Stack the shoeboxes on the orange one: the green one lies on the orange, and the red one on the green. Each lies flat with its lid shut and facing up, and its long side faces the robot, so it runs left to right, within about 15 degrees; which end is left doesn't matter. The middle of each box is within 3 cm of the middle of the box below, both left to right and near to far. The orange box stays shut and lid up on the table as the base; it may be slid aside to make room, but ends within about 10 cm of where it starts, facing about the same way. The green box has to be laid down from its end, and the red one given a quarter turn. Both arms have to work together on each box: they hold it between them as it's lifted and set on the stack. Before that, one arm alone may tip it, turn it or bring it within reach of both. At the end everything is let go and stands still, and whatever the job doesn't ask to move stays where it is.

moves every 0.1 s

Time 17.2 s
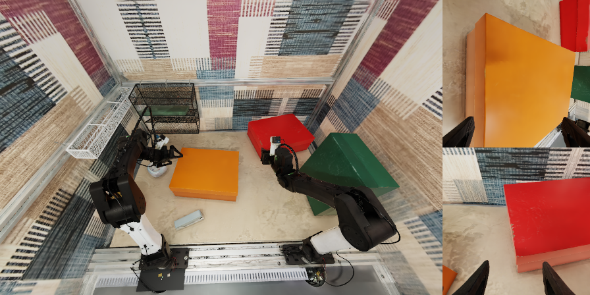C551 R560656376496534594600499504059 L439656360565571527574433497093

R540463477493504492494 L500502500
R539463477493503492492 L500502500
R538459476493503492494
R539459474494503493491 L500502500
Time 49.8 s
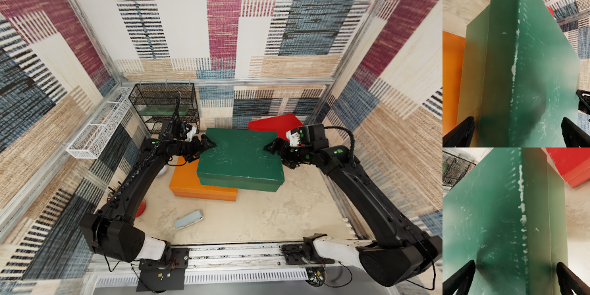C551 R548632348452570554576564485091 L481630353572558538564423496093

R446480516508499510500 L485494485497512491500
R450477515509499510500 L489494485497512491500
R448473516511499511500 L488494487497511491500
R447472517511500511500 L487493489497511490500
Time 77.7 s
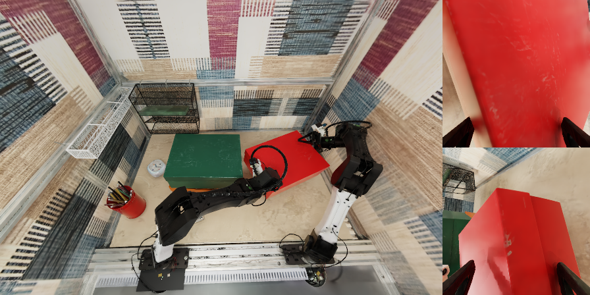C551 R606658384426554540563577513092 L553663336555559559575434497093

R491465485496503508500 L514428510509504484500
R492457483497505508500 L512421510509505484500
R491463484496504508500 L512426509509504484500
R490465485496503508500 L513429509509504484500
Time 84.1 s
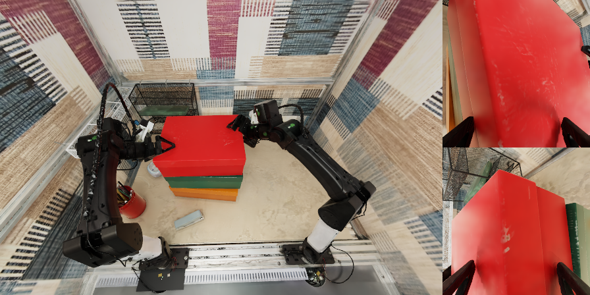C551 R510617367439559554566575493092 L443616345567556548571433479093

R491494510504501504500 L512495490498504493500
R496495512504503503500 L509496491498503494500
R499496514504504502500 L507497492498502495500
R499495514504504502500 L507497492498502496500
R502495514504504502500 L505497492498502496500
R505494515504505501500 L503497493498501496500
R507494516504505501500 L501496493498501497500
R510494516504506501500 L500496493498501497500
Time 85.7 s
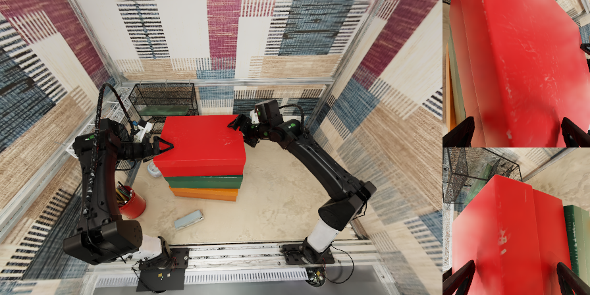C551 R511617368440558555566575492092 L442616344568556547570432479093

R507493512504504500500 L502496496
R503493508504502500500 L502497498
R499494505503501501500 L502498499
R497494503503500501500 L502497500
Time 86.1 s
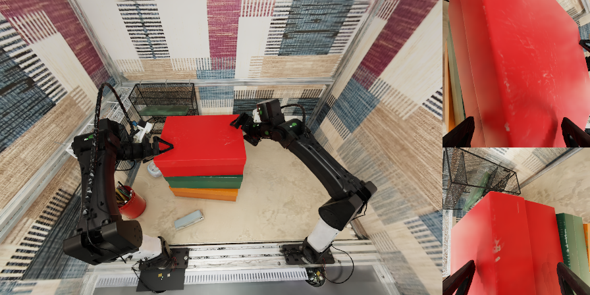C551 R514617370443558558566574490092 L442615343569556547570431479093

R497494503 L501498500
R496494502 L501498500
R496495501
R496495500
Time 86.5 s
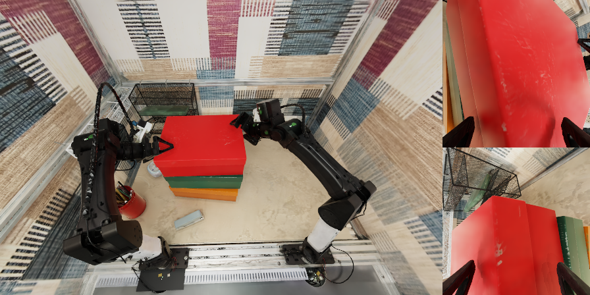C551 R514617371443558559566574491092 L442615343569555547569431479093

R497496499
R497497499
R498498499
hold
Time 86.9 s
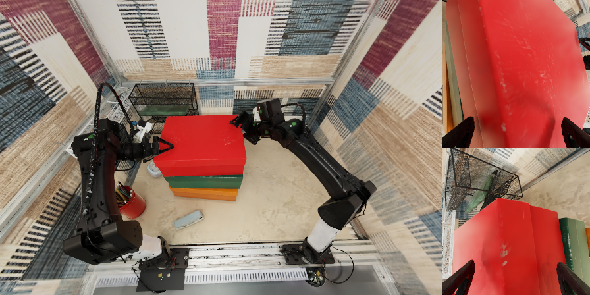C551 R513615372443556560566575492092 L443615343570555547569431479093

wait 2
R500502499
R500501499
R500502499
R500502499
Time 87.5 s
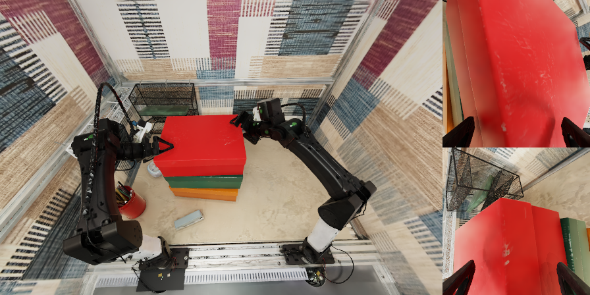C551 R513615372442556559565575492092 L442615343569555547569431479093

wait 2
R511491497 L487492501501497501500
R521480494 L475484501503495502500
R533474493 L466482506503491502475
R540472491 L467487510500490501475
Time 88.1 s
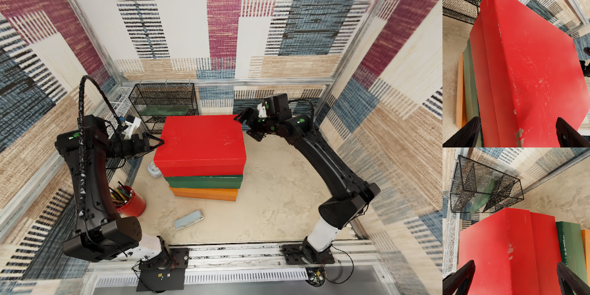C551 R519611373443556560565576492092 L434609345564554555573434480075

R537479488 L474495511497491499486
R539480484 L477503512495492499476
R540476482 L478510512493492500477
R541475482 L478513512492492501488
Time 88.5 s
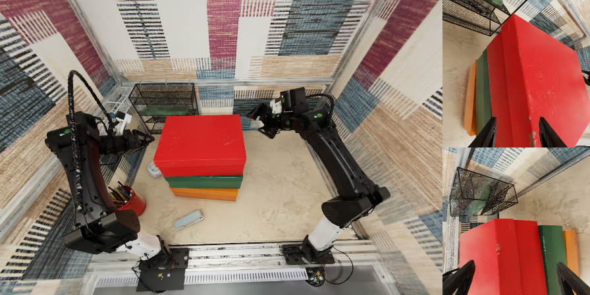C551 R532607373444557560566575490092 L427607349559554560574434486046

R543476483 L483523513490493502476
R542480483501497500500 L489531513488495503476
R542483483500497500500 L494538513487496504488
R542486483500496500500 L497547514486497505483
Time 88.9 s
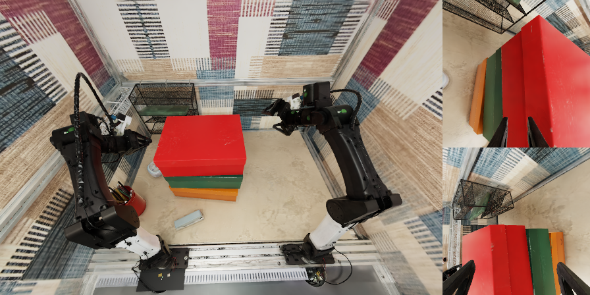C551 R547603373445557561565575489092 L424614352556560558576435495018

R541487483500496501500 L500552515486498505484
R540490484500495501500 L501553515487499505493
R525493485499495501500 L498539512490499505500
R509495486499495501500 L497540511491499505496
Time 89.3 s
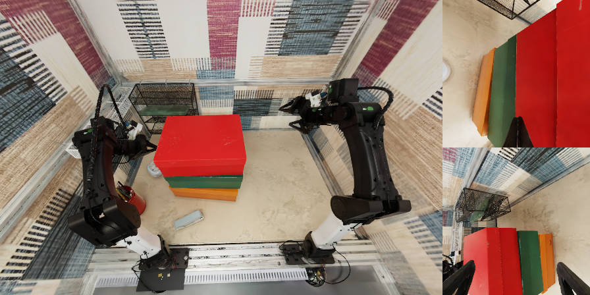C551 R561599371445555563565575491092 L426626355554567551577436501001

R496501489498495501500 L497544510490500504500
R493504491497496501500 L499553509488500503500
R495504493497497501500 L499542508490500503500
R495504493497498501500 L498543507491500503500
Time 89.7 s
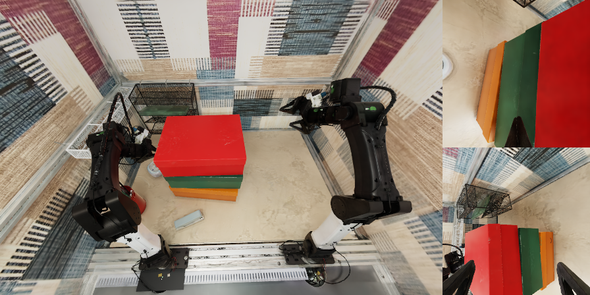C551 R561599370443555561565576492092 L426638356554572544578438506000

R496503495 L497544507491501503500
R497503496 L498553506490502503500
R499501497 L499544505491502502500
L499545503491502502500
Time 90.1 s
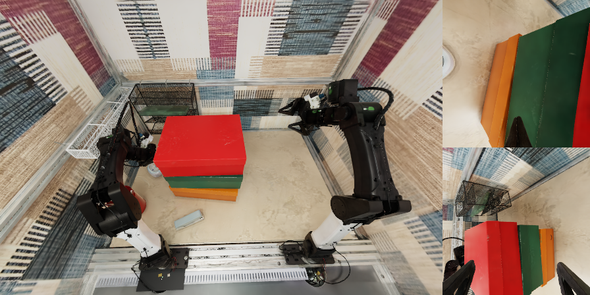C551 R560600369442556559565576491092 L425649358554575539578438510000

R500497498 L499544502492503503500
R500497499 L500552501491504502500
R500497499 L501544500491503502500
R500497499 L501545499491503502500
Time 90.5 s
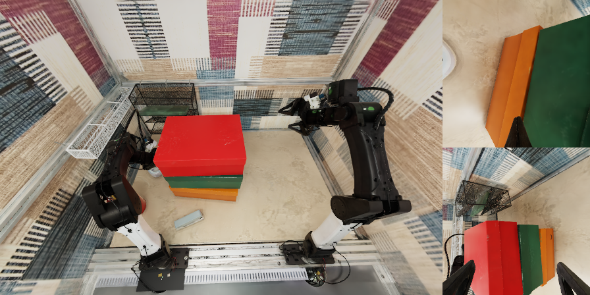C551 R560600369442556559565576491092 L425660359555577533578439513000

R500497499 L502544498492504501500
R500497499 L503548497491504500500
R501497499 L503545496491504500500
R501497499 L505539494492504500500
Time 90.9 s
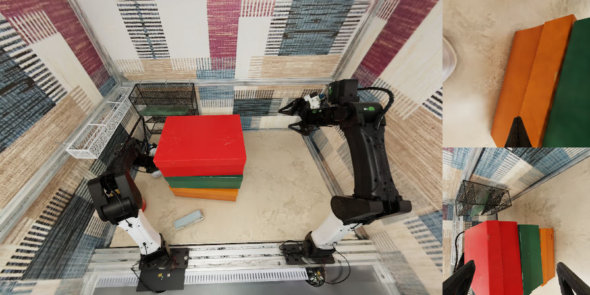C551 R560600369442556559565576491092 L425671359557577527577438515000

L506531494494504500500
L507529493494504500500
L507528493493504499500
L508526492493504499500
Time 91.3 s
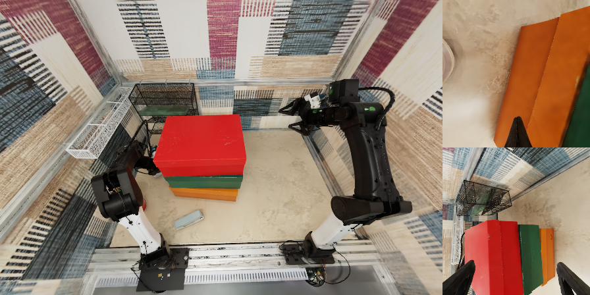C551 R560600368442556559565576492092 L426677359558578525577438515000

L508523492493503499500
L508521491494503499500
L508520491494503499500
L508521491494503499500
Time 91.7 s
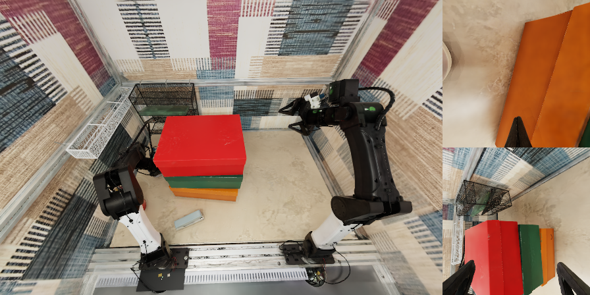C551 R560600368442556559565576492092 L426680358559578523577438515000

L508519492494503499500
L507516492494503499500
L506514492494502499500
L506512492495502499500
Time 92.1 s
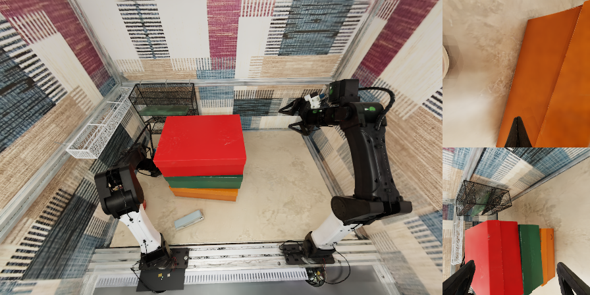C551 R560600368442556559565576492092 L427681358559578522577437515000

L506511492495502499500
L506511492495502499500
L505510492495502499500
L503507494496501500500
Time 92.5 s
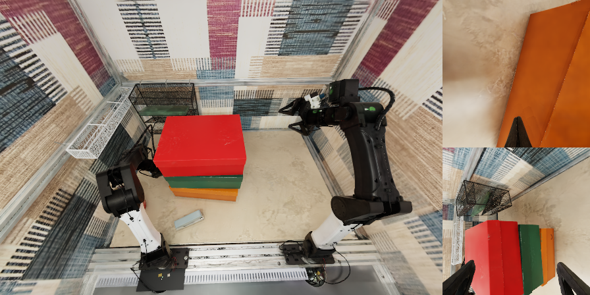C551 R560600368442556559565576492092 L428684358560578519576437515000

L501503496
L500501497
L500501498
hold
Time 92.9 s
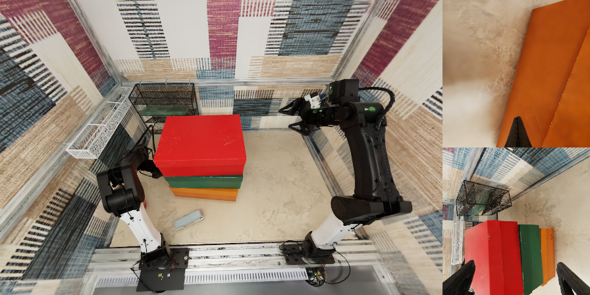C551 R560600368442556559565576492092 L428684357560578518576437516000

hold
hold
hold
L504500500503502499500
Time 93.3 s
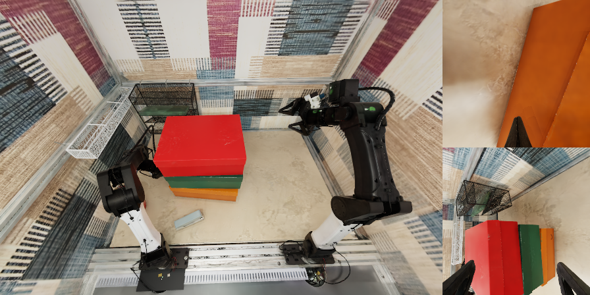C551 R560600368442556559565576492092 L428684357560578517577438516000

L508501500506505498500
L513500500508506496500
L516496504511507494500
L519489505510506491500
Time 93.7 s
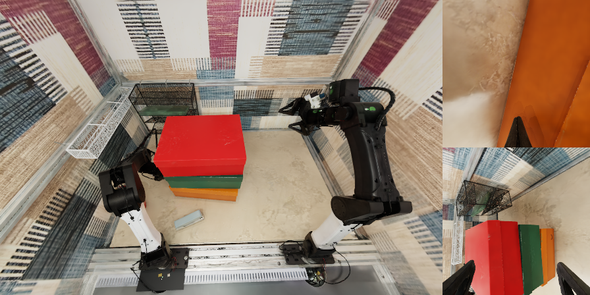C551 R560600368442556559565576492092 L432687354563576515575435512000

L520484505508505490500
L523484505507503491500
L526485504506501492500
L534486504507500491500
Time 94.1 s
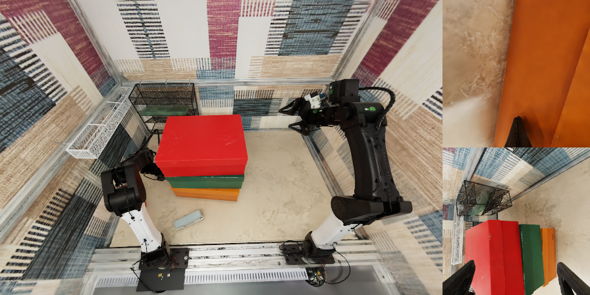C551 R560599368442556559565576492092 L436687354567573515573432508000

L539483505508499492500
L542481507509496491500
L542480510510494490500
L542481512510493488500
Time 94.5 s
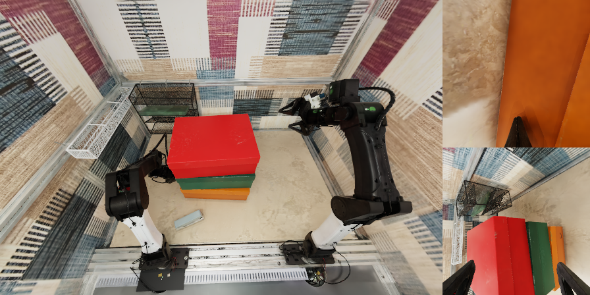C551 R560599368442556559565576492092 L448688352569570518570429509000

L541480514509492487500
L539480515509492488500
L536478516509492489500
L526477516508495491500
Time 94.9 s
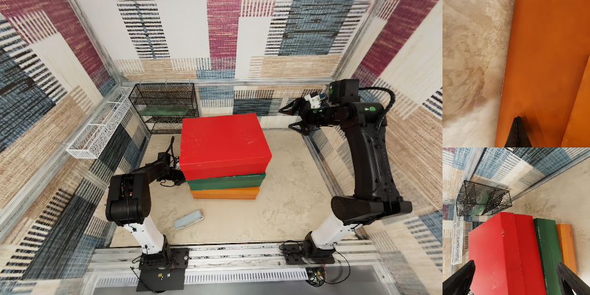C551 R560599368442556559565576492092 L458689351572566523565425513000

L523477516508496492500
L520478515508496493500
L518479512508497493500
L511480512508498495500
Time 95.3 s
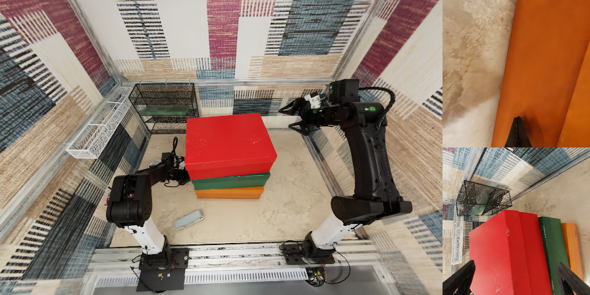C551 R560599368442556559565576492092 L463688353573563527562423516000

L504481513508498497500
L499483513508499499500
L496484512508499500500
L493485512508498500500
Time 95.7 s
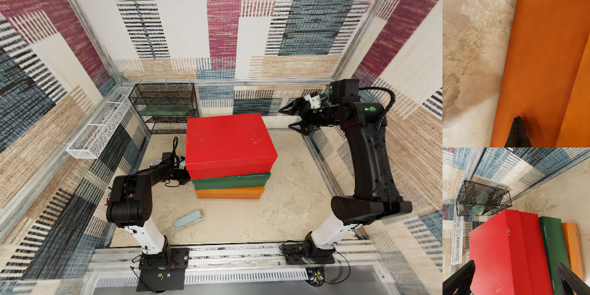C551 R560599368442556559565576492092 L463688353573563528561423516000

L491486513508498501500
L490486513508498502500
L489487513508497502500
L490486513508498502500
L492486513508498502500
L494486512508499501500
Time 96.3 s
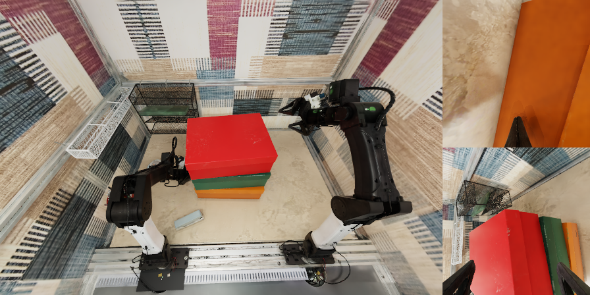C551 R560599368442556559565576492092 L462688354571564529562423517000

L494485512508499501500
L494485512508499501500
L495485512508499501500
L495486511508499501500
L497488510507500501500
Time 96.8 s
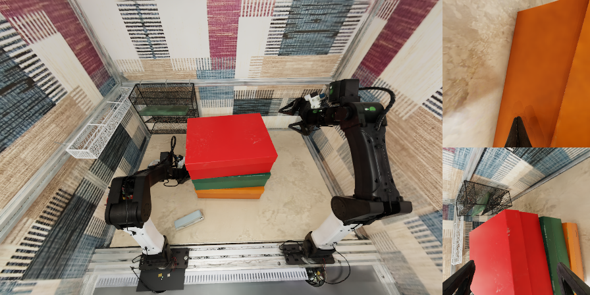C551 R560599368442556559565576492092 L461686355571563532562423515000

L498492508505500500500
L499496505
hold
hold
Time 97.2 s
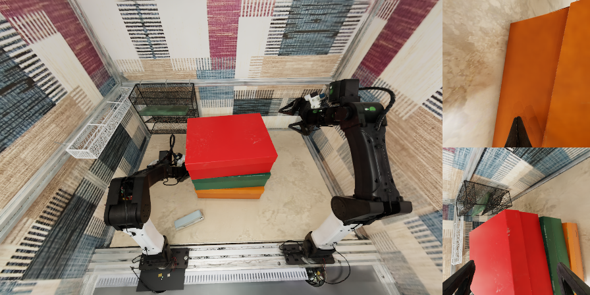C551 R560599368442556559565576492092 L460685357571562534562423512000

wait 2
L488493497500500500516
L475486494500500500516
L471483492499500499512
L467474487498502499525
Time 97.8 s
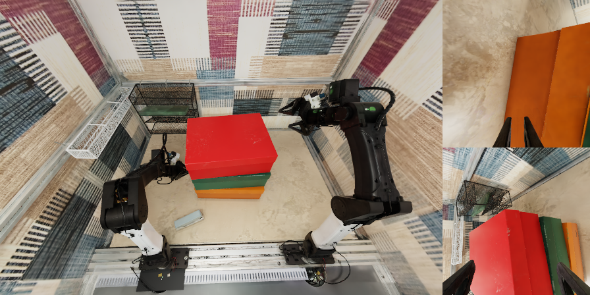C551 R560599368442556559565576492092 L451681358568562538563424512021

L468469481497503499525
L469464478495504500537
L473462476494503501524
L481463475493504501536
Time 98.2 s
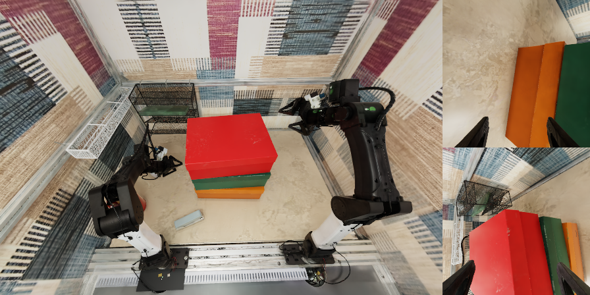C551 R560599368442556559565576492092 L438668357566564539566426510068

L486465473491503501525
L495479476491503500513
L501492479491502499500
L506503482492502498500
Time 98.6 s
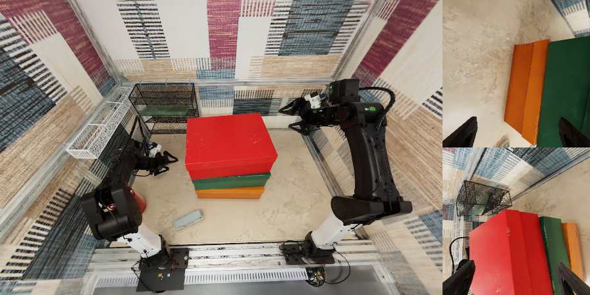C551 R560599368442556559565576492092 L434660354566566537568427511087

L505506486493501498500
L504505490494501499500
L503505491495500499500
L503504493496500499500
